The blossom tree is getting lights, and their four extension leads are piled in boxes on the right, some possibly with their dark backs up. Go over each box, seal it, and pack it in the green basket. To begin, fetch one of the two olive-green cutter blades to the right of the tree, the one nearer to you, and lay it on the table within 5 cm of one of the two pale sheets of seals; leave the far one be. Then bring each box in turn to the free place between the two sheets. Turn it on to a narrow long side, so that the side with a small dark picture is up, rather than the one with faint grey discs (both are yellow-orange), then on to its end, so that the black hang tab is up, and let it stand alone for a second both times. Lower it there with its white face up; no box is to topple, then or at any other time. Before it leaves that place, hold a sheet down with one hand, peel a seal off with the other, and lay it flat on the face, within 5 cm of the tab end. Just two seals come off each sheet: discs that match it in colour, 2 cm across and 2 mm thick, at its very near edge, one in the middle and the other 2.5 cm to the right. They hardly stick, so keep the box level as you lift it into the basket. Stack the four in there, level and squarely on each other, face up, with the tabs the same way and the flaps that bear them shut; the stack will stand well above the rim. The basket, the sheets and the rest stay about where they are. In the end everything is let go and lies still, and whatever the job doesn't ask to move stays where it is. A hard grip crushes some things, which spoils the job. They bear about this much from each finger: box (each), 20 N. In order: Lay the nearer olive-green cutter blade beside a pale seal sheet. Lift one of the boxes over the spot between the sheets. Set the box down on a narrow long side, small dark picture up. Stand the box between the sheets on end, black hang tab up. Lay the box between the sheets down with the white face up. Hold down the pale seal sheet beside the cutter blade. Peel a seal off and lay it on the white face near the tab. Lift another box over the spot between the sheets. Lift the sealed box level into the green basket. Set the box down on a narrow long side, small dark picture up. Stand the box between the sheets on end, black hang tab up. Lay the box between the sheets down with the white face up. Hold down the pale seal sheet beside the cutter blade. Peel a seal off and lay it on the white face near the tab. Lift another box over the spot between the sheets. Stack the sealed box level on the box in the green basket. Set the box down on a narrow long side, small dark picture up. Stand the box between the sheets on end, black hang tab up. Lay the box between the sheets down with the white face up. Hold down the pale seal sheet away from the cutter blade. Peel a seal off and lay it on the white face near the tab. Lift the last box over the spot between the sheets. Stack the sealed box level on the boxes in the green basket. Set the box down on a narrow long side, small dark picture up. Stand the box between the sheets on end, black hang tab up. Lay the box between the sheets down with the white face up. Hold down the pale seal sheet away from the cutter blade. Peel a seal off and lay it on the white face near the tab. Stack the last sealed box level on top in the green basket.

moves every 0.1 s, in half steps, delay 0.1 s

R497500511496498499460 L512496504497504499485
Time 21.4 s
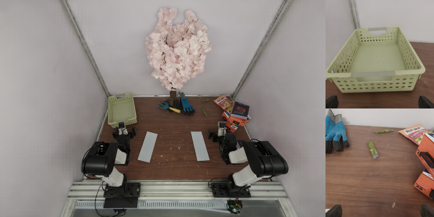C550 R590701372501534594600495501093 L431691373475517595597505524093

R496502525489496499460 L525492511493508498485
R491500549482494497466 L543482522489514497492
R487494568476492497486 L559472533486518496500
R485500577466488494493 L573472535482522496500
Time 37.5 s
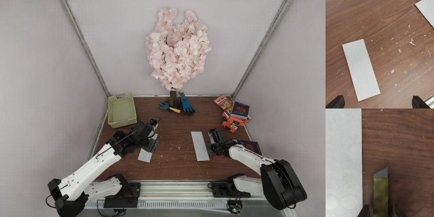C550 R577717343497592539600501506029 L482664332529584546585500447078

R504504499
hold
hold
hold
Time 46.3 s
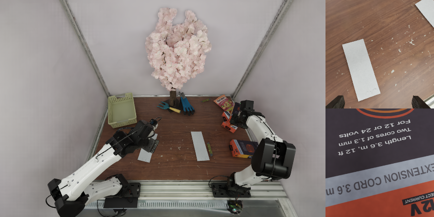C550 R622688374527587540586497448039 L482664332529584546585500447078

R496458514512498498500
R498462513510498499500
R496474508508498497500
R497484505
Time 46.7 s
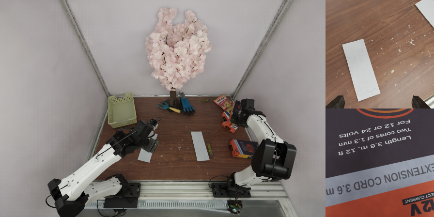C550 R622684376527586543586498449039 L482664332529584546585500447078

R498494501
hold
hold
hold
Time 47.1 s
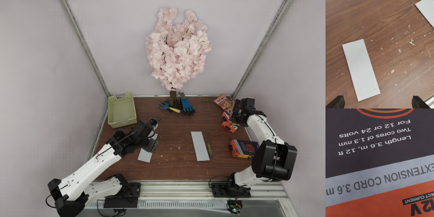C550 R621682376528585544586499449039 L482664332529584546585500447078

hold
R492496503499494496500
R482494504497486491500
R466488507496476482500 L502500499497498499500
R454482509494466477500 L502500499497496497500
R448478509492460471500 L507498502489490491500
R448480509489458468500 L509498501481484487500
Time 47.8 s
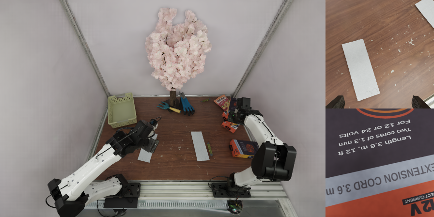C550 R615680377528584547591492460039 L483664332530584546585498447078

R448480509488456464500 L514496504473476482500
R451478510488456464500 L515496501468470479500
R450478508490456463500 L516498499463468477500
R452478508489456461500 L516498497460466475500
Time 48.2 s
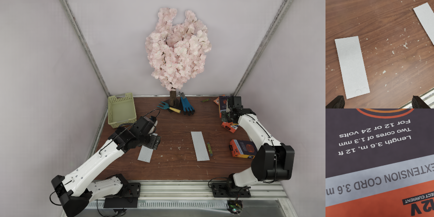C550 R605677379529581551596477482039 L485663333533586540589486458078

R451480504489456461500 L513500496458466476500
R450482502489456461500 L515500495456464477500
R449484500491458461500 L515498495456464477500
R448486496493458460500 L515498495455464479500
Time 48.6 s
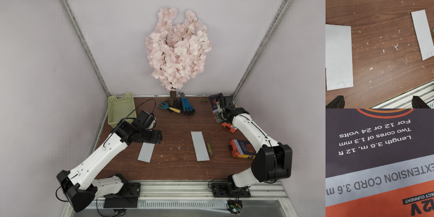C550 R595675380530578555592460506039 L488662334537588530592469478078

R448486494493458460500 L515498495455464479500
R449488494495458460500 L515498495455464479500
R449492494495460460500 L513500496453464480500
R449494492494460458500 L513500496453464480500
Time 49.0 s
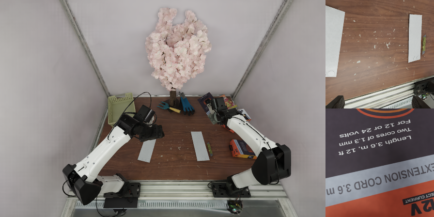C550 R584672379530574560579445527039 L491661336542588520590457501078

R448498488494460458500 L514498497454464482500
R449500485494460458500 L514498497454464482500
R450500483496462457500 L513496500452464482500
R450500483498462456500 L513498500452464482500
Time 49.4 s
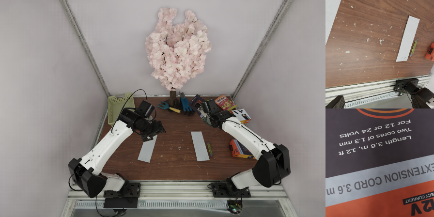C550 R574670378529569566559433544039 L493660338548587511583451526078

R449498481498462456500 L513498500450464483500
R449498481500462456500 L512498498450464483500
R451496478500462456500 L511496501450464483500
R450498477501462453500 L511496503450464483500
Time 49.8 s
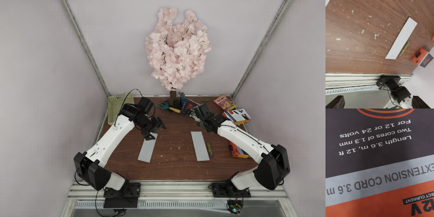C550 R563669374527564572535424555039 L495660340554584504572452550078

R451498474501464453500 L509496503448466483500
R451498472503464453500 L511496503448466483500
R454496469504466454500 L510496505446466484500
R455494466506466454500 L510494505446466484500
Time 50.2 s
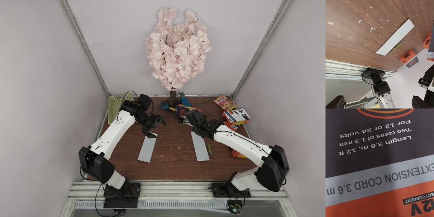C550 R553667369523558578506419558039 L496659343561579497557458571078

R456492464508466453500 L508492506446466484500
R456490464507466451500 L508494506446468484500
R458490461509468451500 L507494502451472485500
R459490459509468451500 L506496500456476487500
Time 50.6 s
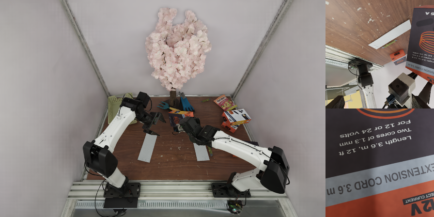C550 R544665363517551584478419554039 L497658347567573492542471586078

R461492454511470450500 L505496496465482490500
R463492453511470450500 L504496494475488494500
R465490453513470451500 L501496491480494496500
R470492453513472451500 L501498491484496497500
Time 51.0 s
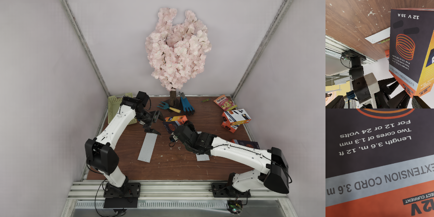C550 R535662355510544589452423543039 L498658348571570490533479592078

R485496467513482462500 L499500492485496499500
R489496472511486465500 L499504492485498499500
R492500475510488467500 L497504492489498499500
R489500474511488469500 L498502494493500498500
